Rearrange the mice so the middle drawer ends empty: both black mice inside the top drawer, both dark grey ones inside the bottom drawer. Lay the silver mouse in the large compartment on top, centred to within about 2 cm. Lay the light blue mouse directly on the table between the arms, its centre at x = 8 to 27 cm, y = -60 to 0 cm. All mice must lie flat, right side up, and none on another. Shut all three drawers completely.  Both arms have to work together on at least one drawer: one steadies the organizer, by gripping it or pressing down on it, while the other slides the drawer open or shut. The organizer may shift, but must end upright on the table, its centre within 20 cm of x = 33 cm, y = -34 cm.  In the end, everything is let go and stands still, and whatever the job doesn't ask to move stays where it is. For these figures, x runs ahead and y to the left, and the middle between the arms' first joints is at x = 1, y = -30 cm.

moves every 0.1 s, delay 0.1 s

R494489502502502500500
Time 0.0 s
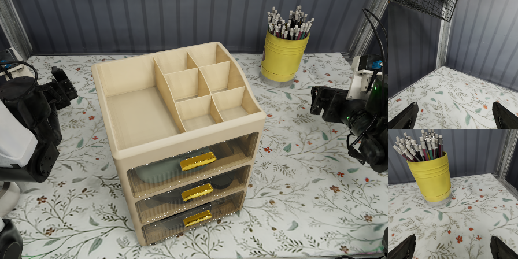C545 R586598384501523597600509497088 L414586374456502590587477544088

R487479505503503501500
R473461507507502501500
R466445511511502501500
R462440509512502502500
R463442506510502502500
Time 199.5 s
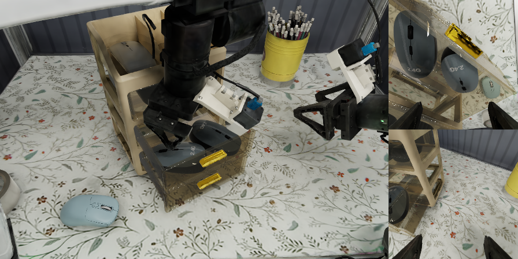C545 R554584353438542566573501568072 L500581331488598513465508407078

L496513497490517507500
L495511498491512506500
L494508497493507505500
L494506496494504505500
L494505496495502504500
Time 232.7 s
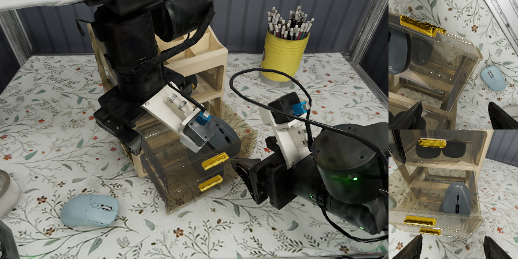C545 R527586328447539575581497558072 L491577324504599515440514421078

R530504514496490494500 L533505523504515500500
R527508514496489493500 L531504521504515501500
R515506505496487495500 L524503515503512501500
R512504505497484497500 L521502513503510500500
R511501507498481499500 L520500513503508499500
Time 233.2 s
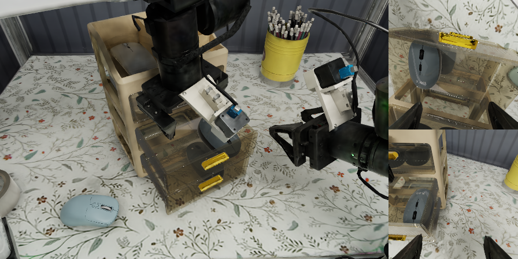C545 R542583340449541576583498556072 L503579332507598517429517432078

R516497513500483501500 L522498515504508498500
R503495504500482502500 L517499511503506499500
R494493499501480503500 L512501507502505500500
R494489501503482503500 L508501504501504500500
R502488506504487503500 L507501504501503500500
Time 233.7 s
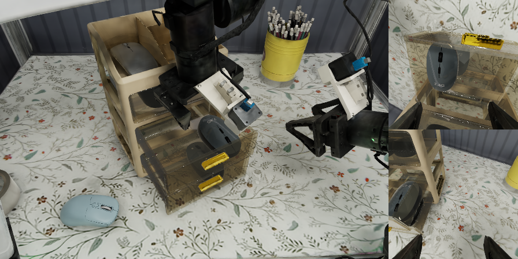C545 R551586346445544570579500562072 L508578337510597520425521437078

R501489506504489502500 L506502503
R498489503504490502500 L505502502
R497490502504492502500 L504503501
R499491502503495502500 L503503501
R501493503502497501500 L502503500
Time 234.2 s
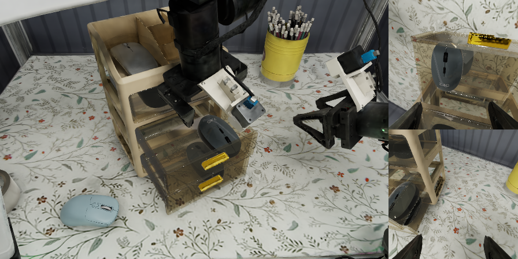C545 R554585350439543567574501567072 L510578338511597520425522438078

R502494503501498501500 L502503500
R502494504500498501500 L502503500
R502495504 L502502500
R500494502 L502501500
R498494499
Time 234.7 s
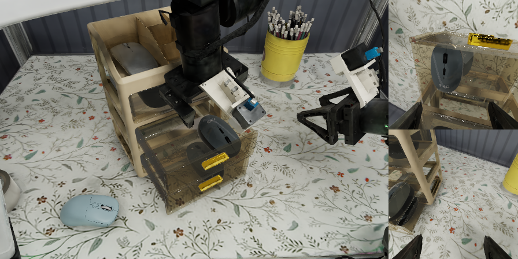C545 R556585352440543567575501566072 L510579338511597520424521439078

R496493498
R496494498
R496494498
R496494498
R497495498
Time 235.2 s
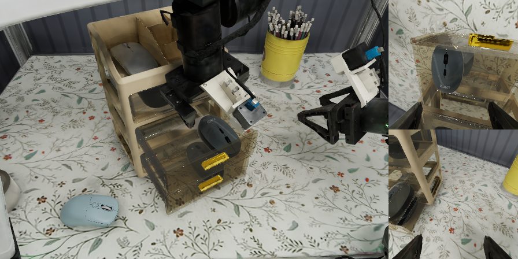C545 R556585352439543567574501567072 L511579338511597520424521439078

R498497498
R499499498
hold
hold
R500502499
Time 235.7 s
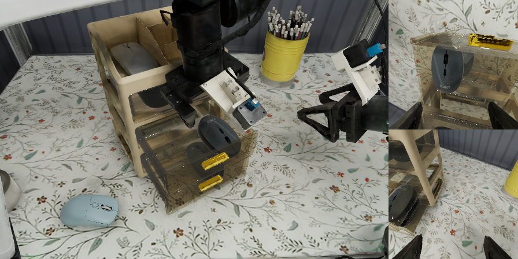C545 R556583352437541566573501568072 L511579338511597520424521439078

hold
hold
hold
hold
L501503502503500497495
L503507503505501495495
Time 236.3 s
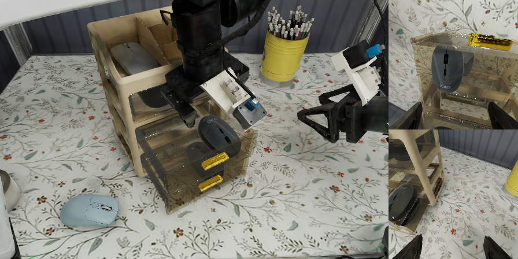C545 R556584352437542566573502568072 L511579338511597520424522439077

L504512503505501495500
L504510503506501494500
L506511504505501495494
L505516503504501496494
L504517503503501497493
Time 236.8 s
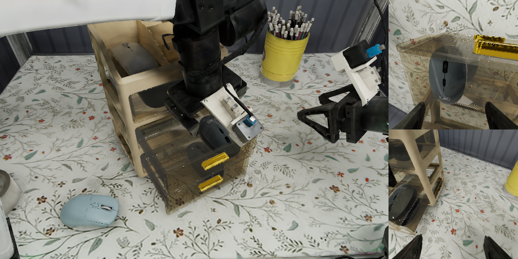C545 R556584352437542566573502568072 L512586339513596523424525440070

L503517502
L503514503
L503514503
L504513504
L505512505501500498500
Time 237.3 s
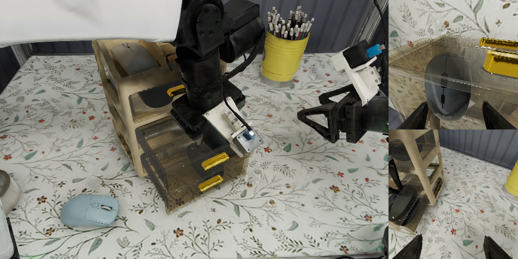C545 R556584352437542566573502568072 L513593340515596525424527441064

L504512504
L502517503
L498517500
L497514499
L493510497498500503500
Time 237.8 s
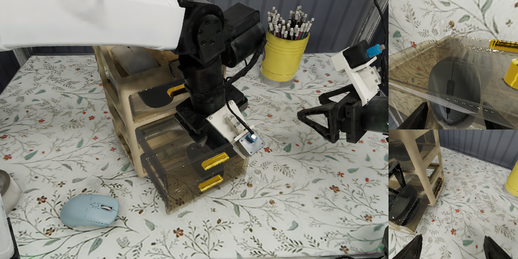C545 R556584352437542566573502568072 L515595341517595526424530442064

L491507495497500504500
L487508492496500505500
L483509490495500507500
L485508492496500506500
L483508491496500506500
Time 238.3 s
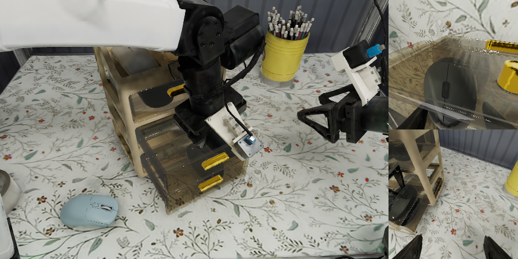C545 R556584352437542566573502568072 L515595341516595526424529442064

L481507490496500507500
L479507488495500508500
L478506487495500508500
L476505487495500508500
L474505486495499509500
L474505485494499509500
L476505486495499508500
L478505487495500507500
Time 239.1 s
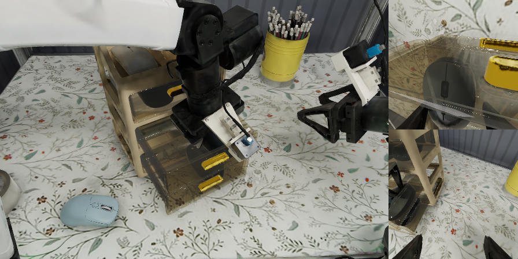C545 R556584352437542566573502568072 L513595340514596525423527442064

L480505488495500507500
L481506488495499506500
L481506488495499506500
L481506489495499506500
L483506489496500506500
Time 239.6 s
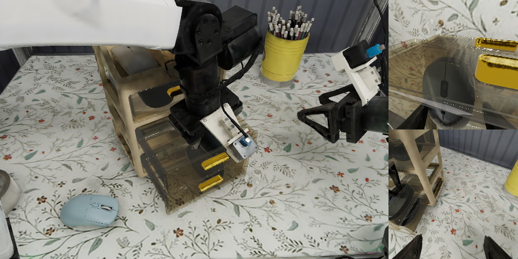C545 R556584352438542566573501568072 L512595339513596524423525442064

L487506491496500505500
L491506493497500504500
L493507495497500503500
L495506496498500503500
L496506496498500503500
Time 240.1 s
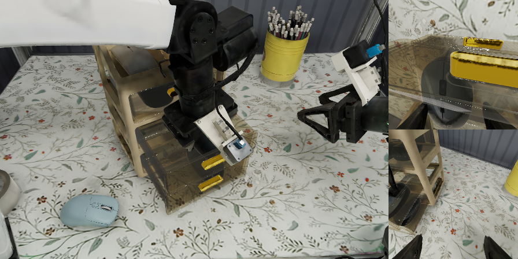C545 R556584352438542566573501568072 L509595337511597523422523441064

L497506497498500503500
L496506497498500503500
L496506498498500503500
L496506498498500503500
L497506497498500503500
L497506497498500502500
L497506497498500503500
L497506498498500503500
L497506497498500503500
L496506498498500503500
L499504500498500503500
L502503502497500503500
L502501502497500503500
L503500502
L505501503499500502512
L506501504499500502512
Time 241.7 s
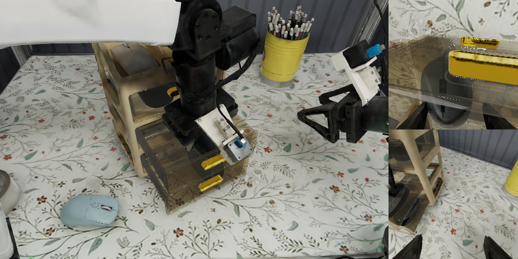C545 R556584352438542566573501568072 L509594337508598521422519441067

L509501506499500501507
L513502509
L514502509501500499500
L514503509
L514506509500500500500
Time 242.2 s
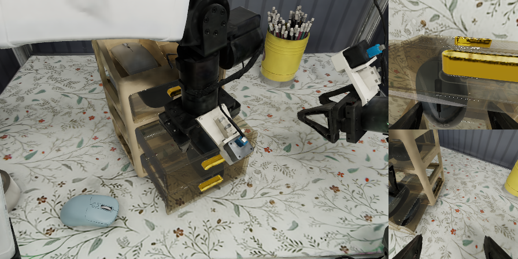C545 R556584352438542566573501568072 L508594336503598517421513440076

L513509509500500501500
L513512509499500503500
L511515508499500503500
L509514506
L506515504498500504500
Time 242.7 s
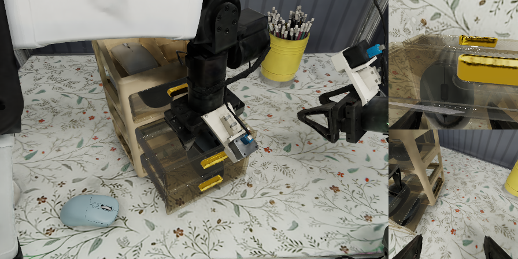C545 R556584352438542566573501568072 L510595338500599516420510440076

L504516502496500506500
L502514500495500507500
L498513497495500508500
L505499502
L507498503500500500500
